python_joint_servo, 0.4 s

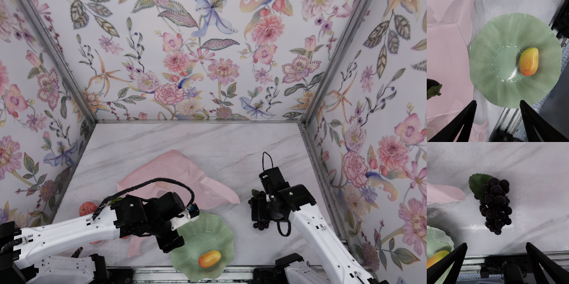R joints 18 58 49 -68 6 20, 182 -260 129, 24 -2 -97, -5 -100 1, 93. L joints -63 73 55 -52 3 -1, 117 51 125, 11 -33 -94, -89 -45 6, 70. Camera -127 -62 884, 64 -1 -77, 0 -100 1
right.servo_j([0.312, 1.015, 0.861, -1.194, 0.102, 0.345])
right.gripper.move(0.093)
left.servo_j([-1.108, 1.279, 0.963, -0.901, 0.057, -0.023])
left.gripper.move(0.070)

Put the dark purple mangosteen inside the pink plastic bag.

right.gripper.move(0.094)
left.servo_j([-1.098, 1.270, 0.851, -0.670, 0.353, 0.063])
left.gripper.move(0.071)
